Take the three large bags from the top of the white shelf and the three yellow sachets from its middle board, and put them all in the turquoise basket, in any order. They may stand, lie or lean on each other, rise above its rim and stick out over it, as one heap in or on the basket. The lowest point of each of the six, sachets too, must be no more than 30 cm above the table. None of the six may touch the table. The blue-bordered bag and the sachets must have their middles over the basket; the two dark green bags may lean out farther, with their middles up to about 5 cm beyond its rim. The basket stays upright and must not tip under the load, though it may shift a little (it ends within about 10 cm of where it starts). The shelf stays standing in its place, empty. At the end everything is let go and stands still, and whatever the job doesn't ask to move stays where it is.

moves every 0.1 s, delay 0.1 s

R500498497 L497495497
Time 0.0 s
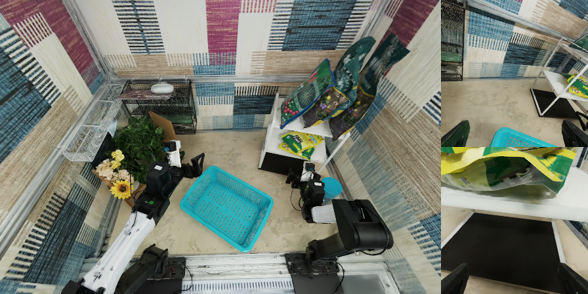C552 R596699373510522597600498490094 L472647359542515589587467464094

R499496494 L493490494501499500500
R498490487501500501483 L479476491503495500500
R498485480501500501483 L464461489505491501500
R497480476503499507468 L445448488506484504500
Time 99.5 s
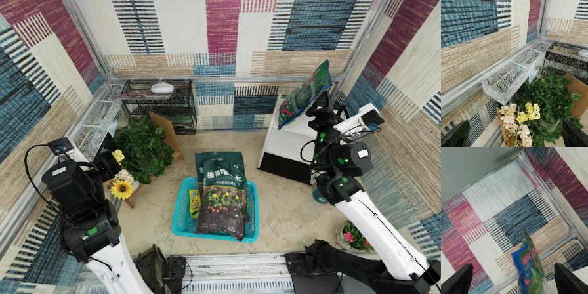C552 R582586361529462588583555496087 L404608326445521581583500556094

R481544526475498480500
R480543525476498481500
R480544525476498481500
R480544525476498481500
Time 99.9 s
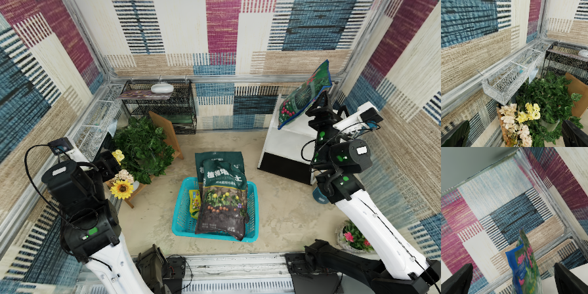C552 R582586362529463588584554495087 L404608326445521581583500556094

R482542524477498482500
R486539520479499484500
R490533515482499488500
R493527510485500491500
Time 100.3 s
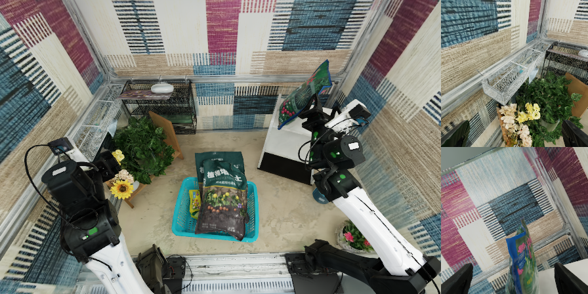C552 R578591366524469592589545492087 L404608326445521581583500556094

R496523508488500493500
R497519506490500495500
R498516505492500497500
R498512504494500498500
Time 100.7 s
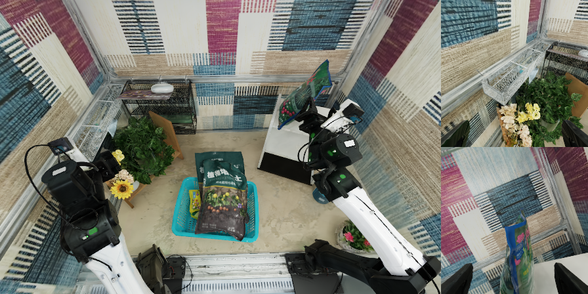C552 R578595367523474594591539489087 L404608326445521581583500556094

R500508502496500499500
R501504501
hold
hold
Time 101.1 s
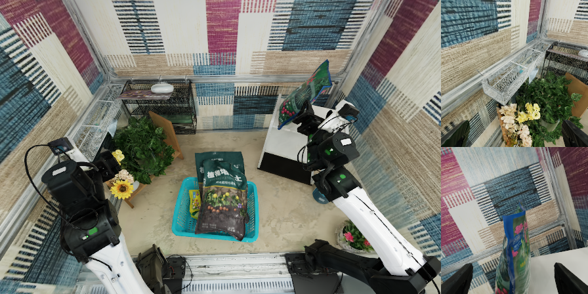C552 R577598368522478595592537487087 L404608326445521581583500556094

R500498499
R500498499
R501498499
R501498499
R501498499
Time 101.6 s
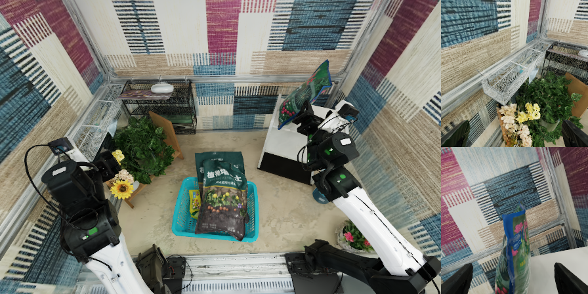C552 R577598368522478595592537487087 L404608326445521581583500556094

R501498499
R501498499
R502498504
R503498509
R506498524
R506500537
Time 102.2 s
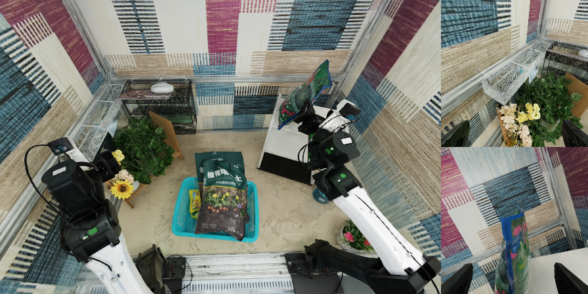C552 R579597370523477595591538487087 L404608326445521581583500556094

R505502546
R503503548
R502500542500497500500
R502497535501497500500
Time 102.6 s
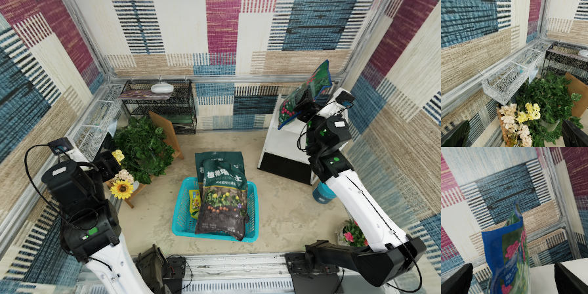C552 R582598385525479595591537485087 L404608326445521581583500556094

R501497525502497500500
R501497519
R500499512501498500460
R499499507501499500460
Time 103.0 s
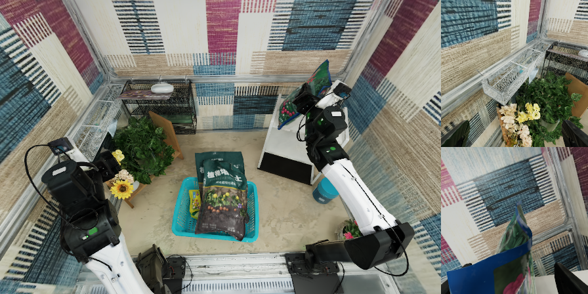C552 R582597392523478595592538487068 L404608326445521581583500556094

R499500504501499500460
R500501503500500500460
R500502503500500500461
R500501503500500499466
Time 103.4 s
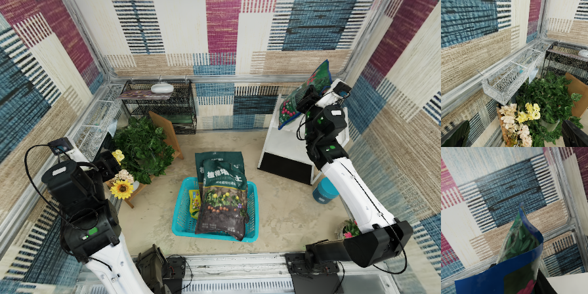C552 R582597392522478595591539488035 L404608326445521581583500556094

R500501503500501499467
R500501503500501499467
R501501502
R501501502
R501501501
